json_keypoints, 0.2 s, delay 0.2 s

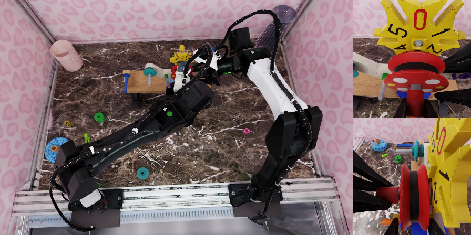R 402 -76 233, 4 91 -42, 100 -4 0, 36. L 364 -36 243, 87 -3 -50, -3 -100 1, 19. Camera 5 -2 879, 34 -1 -94, -4 -100 0
{"right": {"points": [397.7, -184.8, 283.7, 374.3, -74.9, 233.1, 430.0, -77.3, 232.9]}, "left": {"points": [260.1, -32.5, 302.7, 363.4, -55.7, 243.1, 364.8, -17.1, 242.9]}}

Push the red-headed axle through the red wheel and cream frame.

{"right": {"points": [397.3, -184.8, 283.5, 373.8, -75.0, 233.0, 429.3, -77.4, 232.5]}, "left": {"points": [266.9, -33.9, 297.4, 369.5, -49.8, 236.2, 370.5, -26.1, 236.3]}}
